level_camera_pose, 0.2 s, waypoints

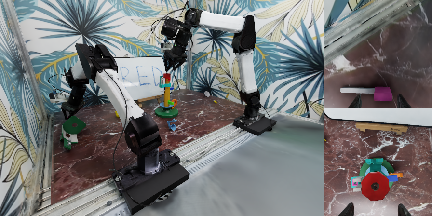R 44 84 778, -31 87 38, 77 -1 64, 50. L -492 318 700, -51 86 5, 0 -6 100, 39. Camera 349, 0 36 93, 100 0 0
R511521444469587538577499564050 L377579425449586505500494600039

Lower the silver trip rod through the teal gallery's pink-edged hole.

R511521444469587538577499564049 L377580426450586508502493600040
